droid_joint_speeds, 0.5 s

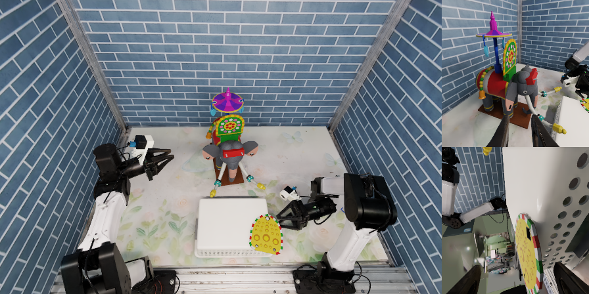R joints -5 108 48 -89 -68 -58, 174 -166 111, -22 95 -20, 1 -20 -98, 78. L joints 16 71 48 11 75 11, 327 227 300, 49 -87 -6, -87 -49 0, 25. Camera -123 63 882, 64 -2 -77, -1 -100 1

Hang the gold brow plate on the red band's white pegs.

[0.10, -0.06, -0.07, 0.15, -0.07, 0.14, 0.15, 0.00, 0.00, 0.00, 0.00, 0.00, 0.00, 0.73]
